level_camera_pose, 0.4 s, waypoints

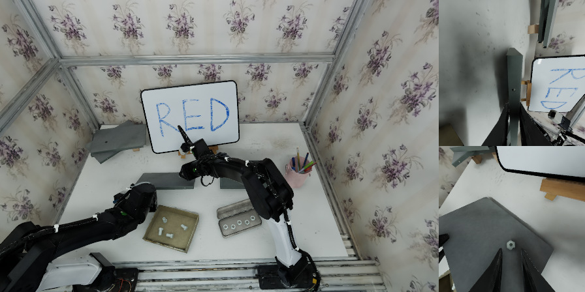R -147 792 527, -64 72 27, 69 37 62, 25. L -264 778 444, -3 55 84, -1 -84 55, 12. Camera 863, 0 76 65, 100 0 0
R463698382436572527569537562025 L434695361497555584499416555012

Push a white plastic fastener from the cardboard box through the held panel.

R480683372436572527558523578026 L434694361497555583499417555000
